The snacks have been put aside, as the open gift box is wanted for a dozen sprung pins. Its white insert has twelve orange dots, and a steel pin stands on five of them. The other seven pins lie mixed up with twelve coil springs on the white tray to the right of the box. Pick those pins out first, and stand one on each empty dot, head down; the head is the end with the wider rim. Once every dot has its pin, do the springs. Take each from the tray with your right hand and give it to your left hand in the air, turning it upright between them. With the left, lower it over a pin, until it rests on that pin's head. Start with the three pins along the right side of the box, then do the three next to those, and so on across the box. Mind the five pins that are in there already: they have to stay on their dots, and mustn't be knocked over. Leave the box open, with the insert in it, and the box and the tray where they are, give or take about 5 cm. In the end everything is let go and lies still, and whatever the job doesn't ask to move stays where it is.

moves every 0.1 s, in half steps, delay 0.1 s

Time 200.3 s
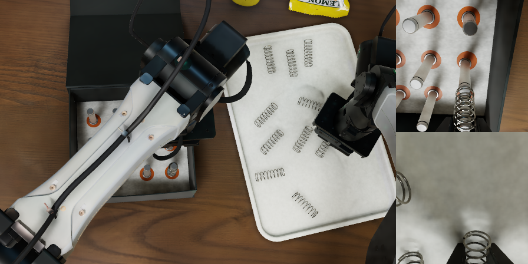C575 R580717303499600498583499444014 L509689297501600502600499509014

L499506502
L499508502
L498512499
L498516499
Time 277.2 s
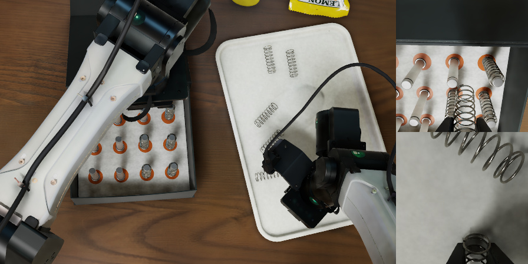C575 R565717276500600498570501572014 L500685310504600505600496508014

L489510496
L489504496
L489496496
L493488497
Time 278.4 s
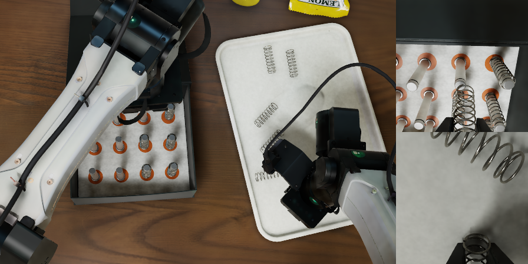C575 R565717276500600498570501572014 L498686310503600505600496509014

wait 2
L497504501
L494508500
L494510500
L494510498
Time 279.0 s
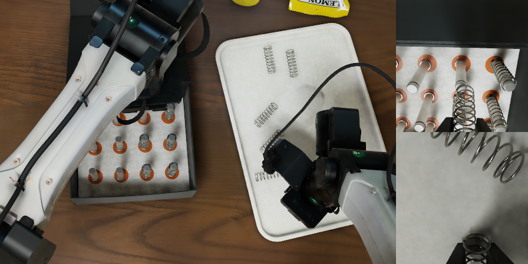C575 R565717276500600498570501572014 L497688310503600505600496509014

L499506497
L499506497
L499506497
L499508497
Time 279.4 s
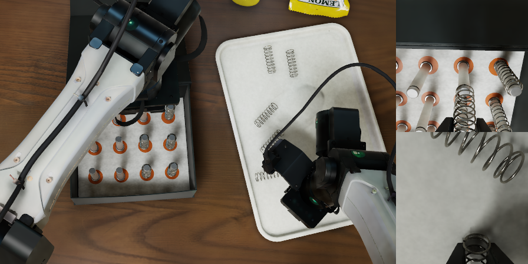C575 R565717276500600498570501572014 L497689310503600505600496509014

L499508497
L499508497
L501504498
hold
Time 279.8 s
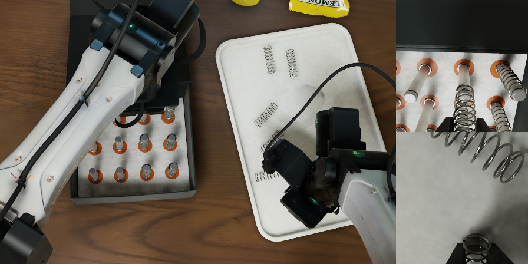C575 R565717276500600498570501572014 L497691310503600505600496509014

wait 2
R500492504504500500490 L500512500497500503490
R501482509509500499490 L502528501491500507490
R500460506506502500490 L502542501491500507490
R500444500500502500490 L505558504491500505490
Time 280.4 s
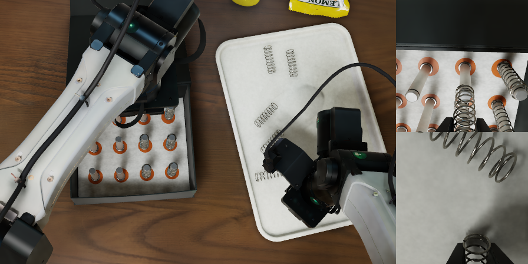C575 R565714276500600500570500572014 L497691310502600504600497509014

R480430512494530515490 L504570500491500505490
R463422529492558527490 L502576494489500506490
R443436540487586538490 L499572491489500506490
R432458542480604546490 L499564491489500506490
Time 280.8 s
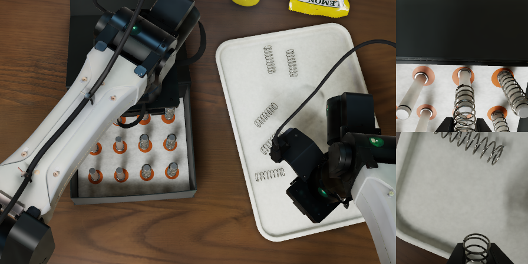C575 R561701279491600496582509557014 L498696311503600505600497509014

R425476537465614551490 L499552491489500506490
R422480534454618553490 L500544494491500505490
R421474538446616550490 L500542494491500505514
R418472539440616549490 L499542491491500505514
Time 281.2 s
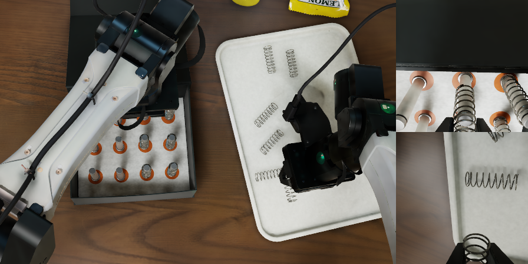C575 R551696284466593490594535503014 L497698310502600504600497509015

R420470540432612547490 L501538492491500505511
R421468538423608547490 L501536492491500505500
R420468540416602544490 L500506494492500503500
R419468541410596544490 L501472496
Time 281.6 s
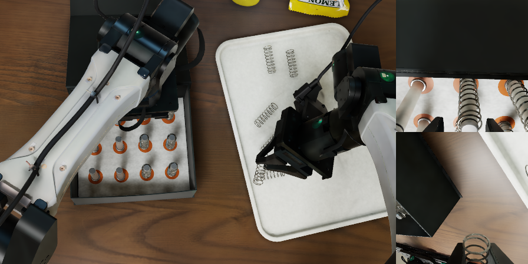C575 R541691289441580486571543444014 L497701309500600501600500509026

R421466542404590542490 L509424499502500494500
R420466540400582542490 L519392505510498485500
R415472531413566537490 L543376474512492453509
R409478524424552530490 L567358445514486422509
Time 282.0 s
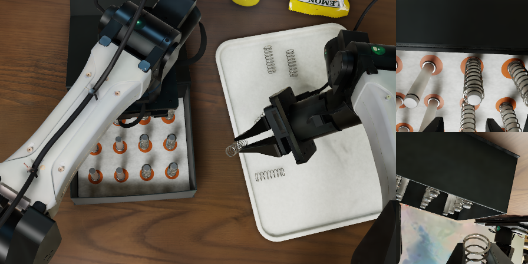C575 R531686294422560483534518408014 L497692308503600501600497509030

R420486514446534522490 L575344418509484411509
R437494508464522514490 L575342407503484415505
R463502503477514510490 L572406427495490442500
R478506496480508507490 L564470446490496466500
